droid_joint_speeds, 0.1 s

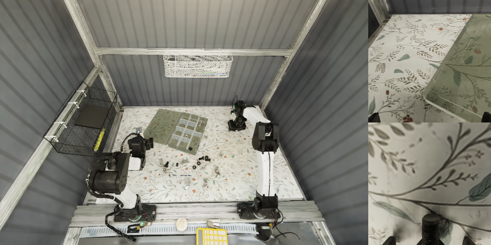R joints 0 141 118 -60 0 -3, 504 -299 14, 12 1 -99, 6 -100 0, 61. L joints -2 93 25 43 -13 0, 399 327 81, 89 19 -42, 16 -98 -9, 94. Camera -129 71 877, 63 -1 -77, -2 -100 0

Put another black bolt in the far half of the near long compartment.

[-0.01, 0.02, -0.02, 0.00, -0.02, -0.02, 0.39, 0.00, 0.00, 0.00, 0.00, 0.00, 0.00, 0.00]
